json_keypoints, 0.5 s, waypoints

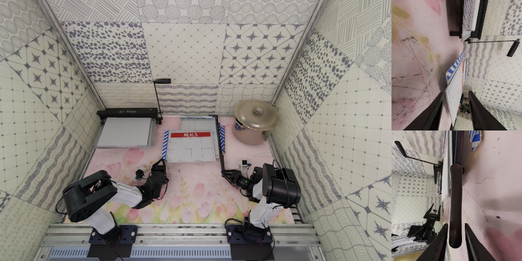R 273 -220 43, 56 79 -26, -1 -32 -95, 32. L 308 117 83, 95 -4 -30, 30 -2 95, 45. Camera -121 -52 888, 64 -1 -77, 0 -100 1
{"right": {"points": [206.7, -314.6, 74.8, 273.6, -211.9, 67.6, 273.3, -228.1, 18.6]}, "left": {"points": [194.1, 121.5, 119.5, 318.3, 116.4, 114.6, 298.6, 117.6, 52.1]}}

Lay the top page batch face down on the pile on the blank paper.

{"right": {"points": [206.6, -314.5, 74.7, 273.4, -211.8, 67.3, 273.0, -228.0, 18.4]}, "left": {"points": [179.1, 10.0, 86.2, 303.2, 13.9, 93.8, 289.6, 14.5, 29.1]}}
